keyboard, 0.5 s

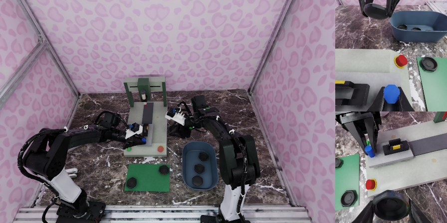R -1 755 488, -75 65 12, 23 8 97, 46. L -149 803 457, 88 48 0, 1 0 -100, 19. Camera 898, -3 78 62, 100 3 0

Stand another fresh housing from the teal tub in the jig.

R> a39 r9 w18 i3 q6 j19 x11 L> x5
